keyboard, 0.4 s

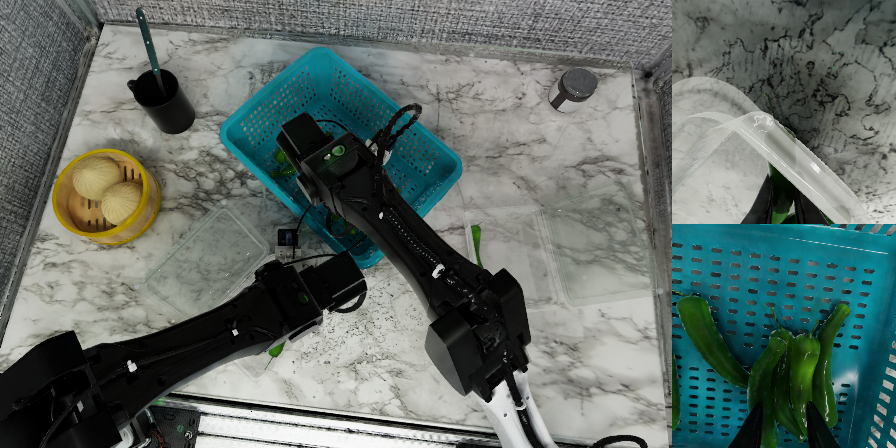R 29 712 257, 19 96 23, 80 -1 -60, 30. L -86 737 83, -15 97 18, 99 14 5, 15. Camera 756, 0 96 29, 100 0 0

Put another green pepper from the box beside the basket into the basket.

R> a4 r12 s1 i1 q1 j1 x1 L> d1 r7 i1 l1 x4
